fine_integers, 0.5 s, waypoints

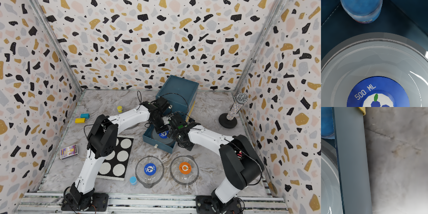R 305 -142 57, 37 1 -93, -48 -85 -20, 93. L 366 -55 59, 12 -34 -93, -95 -32 0, 0. Camera -139 -43 866, 64 1 -77, 2 -100 0
30525,-14199,5689,-28712,8045,-5540,9349,36615,-5511,5851,23550,-16879,4417,0

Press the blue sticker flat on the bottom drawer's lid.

30322,-14368,2691,-29247,8660,-5528,9401,36681,-5416,5564,23456,-16818,4598,0
